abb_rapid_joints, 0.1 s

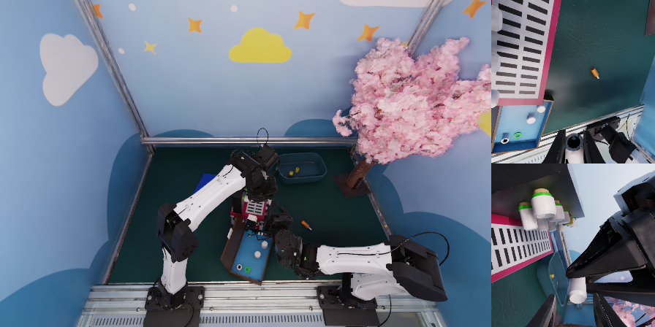R joints 72 78 33 35 63 -68, 246 -41 220, 99 14 -9, 12 -21 97, 37. L joints -45 110 113 -72 13 -53, 280 -31 224, 9 -41 -91, 7 -91 41, 18. Camera -131 65 903, 65 -1 -76, -1 -100 1
T_ROB_R: MoveAbsJ [72.0,77.8,32.6,35.1,62.8,-67.9], vmax, fine, tool0;
T_ROB_R: g_MoveTo 37.4;
T_ROB_L: MoveAbsJ [-44.6,109.5,113.0,-72.2,13.0,-52.9], vmax, fine, tool0;
T_ROB_L: g_MoveTo 17.9;

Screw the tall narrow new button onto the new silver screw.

T_ROB_R: MoveAbsJ [71.9,77.5,32.3,36.2,62.0,-68.4], vmax, fine, tool0;
T_ROB_R: g_MoveTo 37.7;
T_ROB_L: g_MoveTo 0.0;
